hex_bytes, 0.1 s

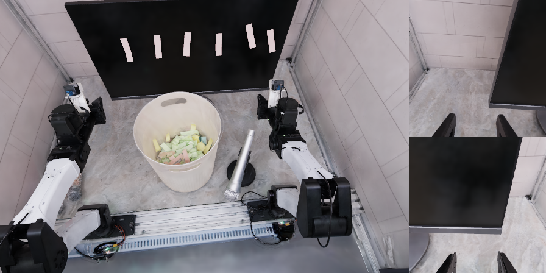R 213 681 569, -13 25 96, 99 4 12, 41. L -391 620 509, -7 22 97, 99 -5 9, 41. Camera 881, -2 86 51, 100 2 0

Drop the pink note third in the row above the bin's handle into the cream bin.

8B47F57AE81B83D7FC8F490F8397A580C85A81E8F8
